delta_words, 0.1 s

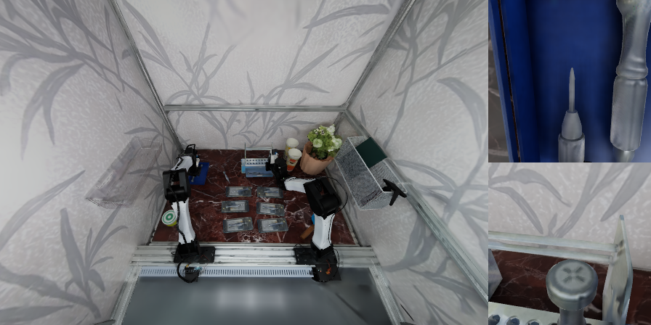R 170 741 644, -17 23 96, 98 -1 18, 14. L -357 868 599, -19 96 21, 97 21 -9, 13. Camera 895, 0 77 63, 100 0 0

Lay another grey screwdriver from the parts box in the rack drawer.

R down 8 tipaway 0 close 6 L down 5 near 3 tipnear 1 close 6
